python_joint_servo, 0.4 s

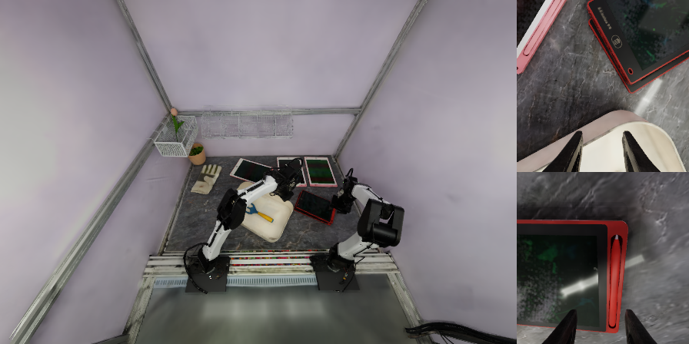R joints -20 94 59 -54 -4 9, 264 -384 53, 3 7 -100, -49 -87 -7, 44. L joints -50 127 114 -55 6 7, 324 -105 109, 12 -36 -93, -85 -52 9, 34. Camera -110 62 879, 63 -1 -78, -1 -100 0
right.servo_j([-0.349, 1.638, 1.026, -0.951, -0.075, 0.151])
right.gripper.move(0.044)
left.servo_j([-0.872, 2.219, 1.991, -0.960, 0.109, 0.122])
left.gripper.move(0.034)

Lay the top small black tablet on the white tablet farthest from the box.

right.gripper.move(0.045)
left.servo_j([-0.916, 2.416, 2.236, -0.958, -0.012, -0.223])
left.gripper.move(0.035)
